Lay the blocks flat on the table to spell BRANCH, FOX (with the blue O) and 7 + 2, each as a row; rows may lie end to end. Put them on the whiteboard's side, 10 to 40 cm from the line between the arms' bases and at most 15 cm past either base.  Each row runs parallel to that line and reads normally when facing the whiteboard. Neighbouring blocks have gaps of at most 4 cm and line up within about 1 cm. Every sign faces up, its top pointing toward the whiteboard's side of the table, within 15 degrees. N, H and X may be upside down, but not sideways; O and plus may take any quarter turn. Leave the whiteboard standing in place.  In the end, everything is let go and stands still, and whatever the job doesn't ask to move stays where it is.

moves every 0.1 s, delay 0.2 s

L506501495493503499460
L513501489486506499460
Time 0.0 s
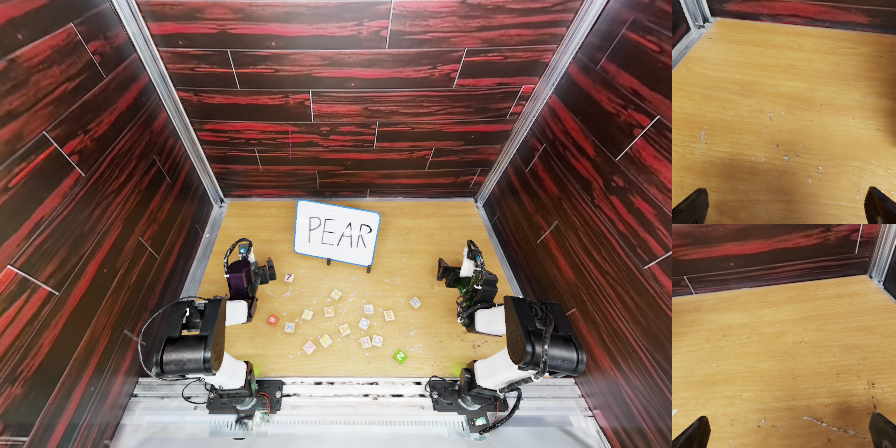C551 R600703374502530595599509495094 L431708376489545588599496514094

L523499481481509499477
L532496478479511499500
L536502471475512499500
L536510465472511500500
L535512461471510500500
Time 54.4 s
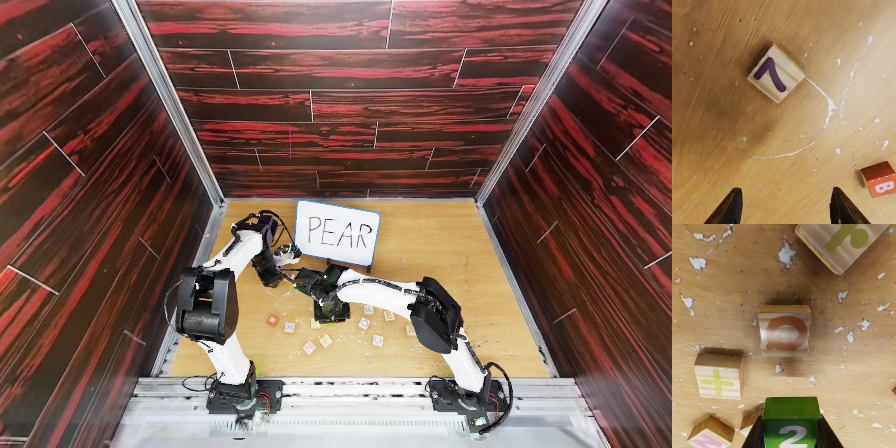C551 R497716326499600498600501507029 L447709357499600500554500416052

R499516502502504498490
R499517502502503498490
R499518502501503498490
R499518503501503498490
R499516503502502498490
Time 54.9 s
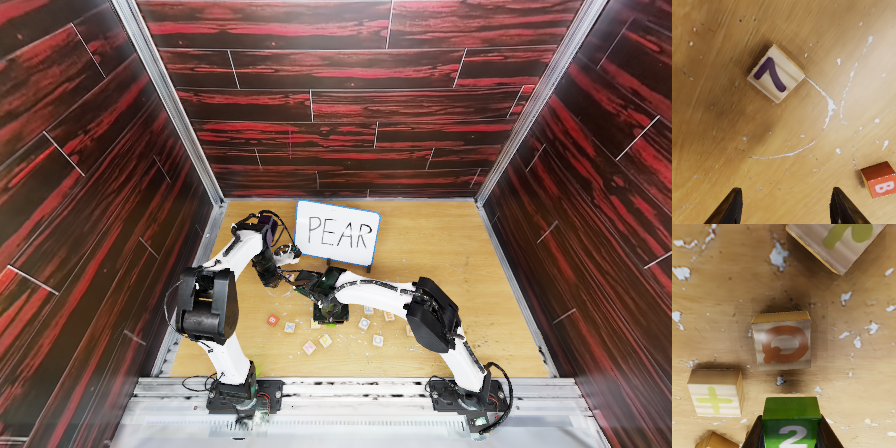C551 R496718326499600498600501502029 L447709357499600500554500416052

R500513503502502498490
R500510503502502498490
R500509503502502498490
R500508503501502497490
R501508503501502497490
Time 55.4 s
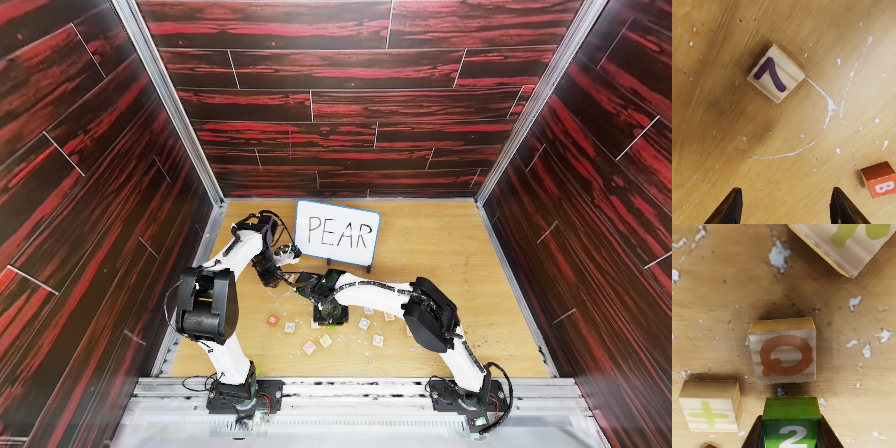C551 R496721326498600498600502502029 L447709357499600500554500416052

R500507503501502497490
R499502503
R499499504
R500499502
R501499502
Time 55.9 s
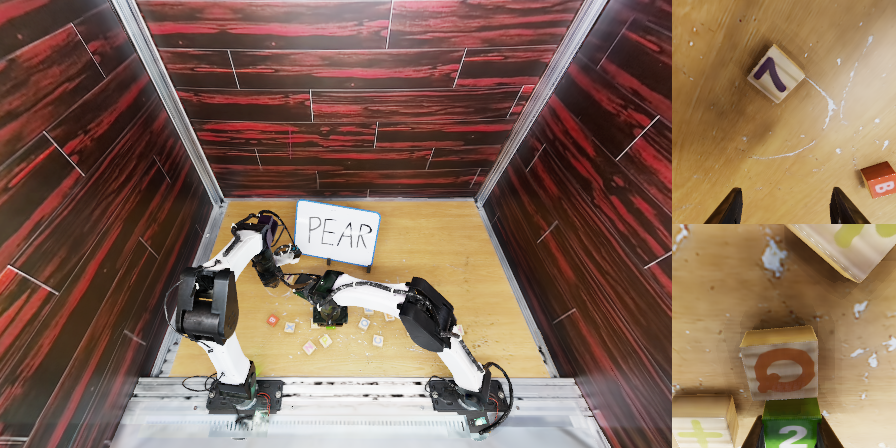C551 R496723326500600498600500500029 L447709357499600500554500416052

hold
hold
hold
hold
hold
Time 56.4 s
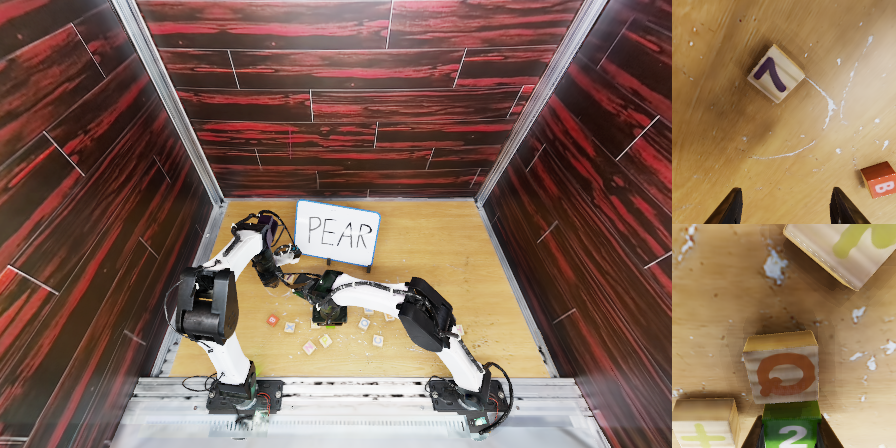C551 R496723327501600499600499500029 L447709357499600500554500416052

hold
hold
R500499500500500501514
R500499500500500501512
R500499500500500501511
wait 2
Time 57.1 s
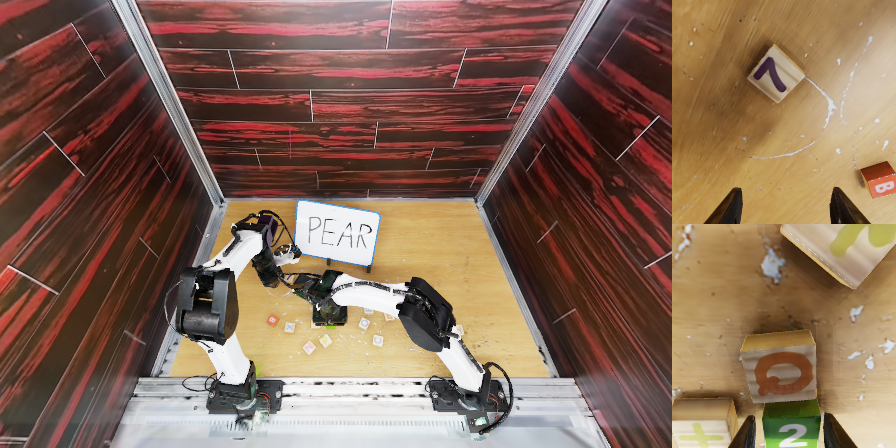C551 R496723327501600499600499500040 L447709357499600500554500416052

hold
R500485500502496501500
R500470500503493501500
R498468497505486501500
R493467495507480502500
R488471488509476503500
R484477483509474503500
R482481481509474503500
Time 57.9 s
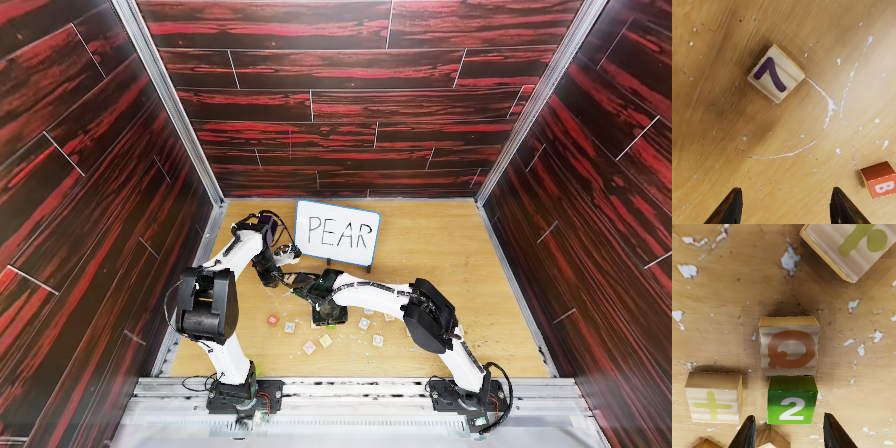C551 R495718326501600502599499511040 L447709357499600500554500416052

R480484481509474504500
R479486483510475505500
R479487483510475506500
R485489490508482506500
R486489491507483506500
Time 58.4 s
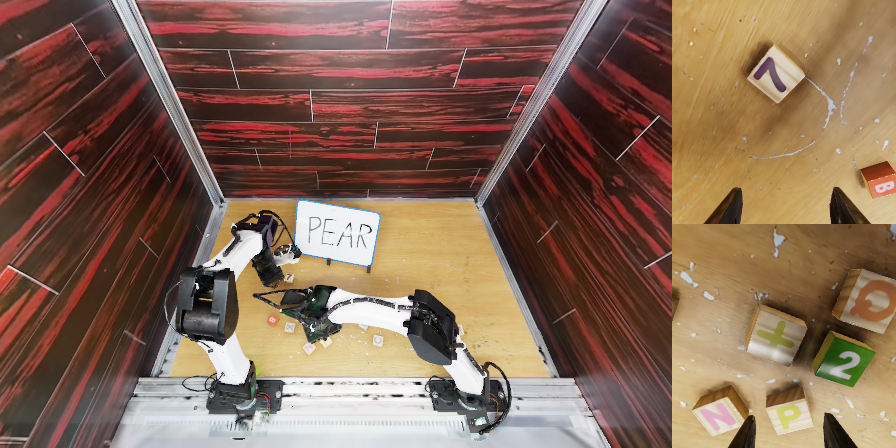C551 R489716317498600509591498541040 L447709357499600500554500416052

R486490493506485506500
R485490493506485506500
R486490492505487506500
R487490493505488506500
R489490495505489506500
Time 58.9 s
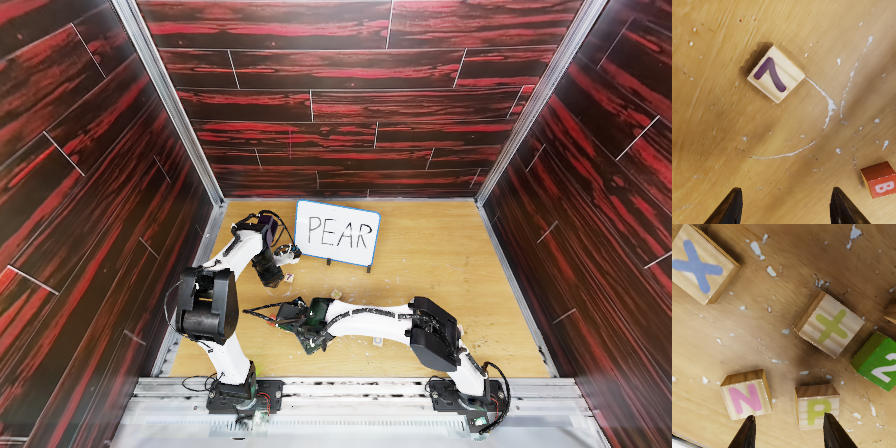C551 R485716312493599513582498558040 L447709357499600500554500416052

R489490495505490506500
R488490494505489506500
R487490494504489507500
R489490496504491506500
R491489498503494506500
